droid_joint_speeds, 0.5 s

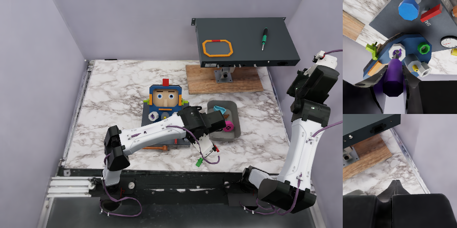R joints -24 63 80 -37 3 1, 303 -442 358, 84 -41 -36, -44 -90 0, 0. L joints -72 109 110 -80 -21 69, 207 -25 215, 40 -5 -91, -60 74 -30, 22. Camera -164 42 956, 49 -1 -87, -1 -100 1

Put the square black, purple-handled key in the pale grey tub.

[0.00, 0.00, 0.00, 0.00, 0.00, 0.00, 1.00, 0.20, 0.11, 0.31, 0.07, 0.56, -0.10, 0.90]
